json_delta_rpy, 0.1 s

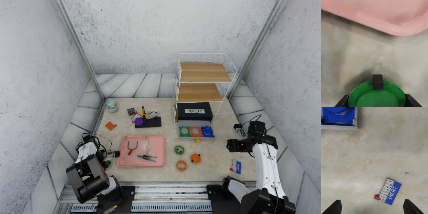R 198 -367 161, 33 -1 -94, -1 -100 0, 75. L 153 410 24, -2 -1 -100, -94 -33 2, 61. Camera -135 56 890, 66 0 -75, -1 -100 0

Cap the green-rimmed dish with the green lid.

{"right": {"position": {"x": 1.6, "y": 18.8, "z": 14.1}, "rotation": {"roll": 2.3, "pitch": -0.3, "yaw": 4.1}, "grip": 0.73}, "left": {"position": {"x": 0.3, "y": -1.8, "z": 6.5}, "rotation": {"roll": -0.1, "pitch": -0.3, "yaw": -0.1}, "grip": 0.59}}
